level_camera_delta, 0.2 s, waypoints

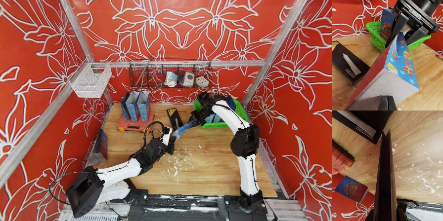R 132 713 523, -58 81 -6, 59 37 -72, 25. L 31 700 421, 63 25 73, 77 -20 -60, 0. Camera 881, -2 74 67, 100 2 0

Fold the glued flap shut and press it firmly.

R491498492497498503496 L501476503505501494500
